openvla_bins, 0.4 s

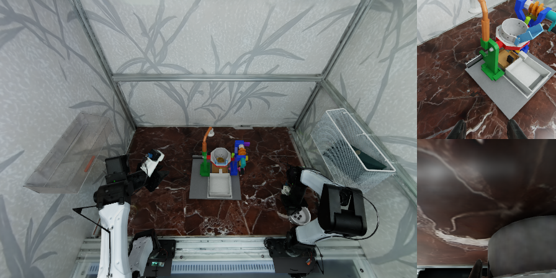R 391 358 823, -2 89 46, 100 3 -3, 7. L -184 128 694, 55 -14 82, 75 52 -41, 37. Camera 894, 0 -64 -77

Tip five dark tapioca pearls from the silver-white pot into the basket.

128 126 126 127 128 128 0 128 128 128 128 128 128 103
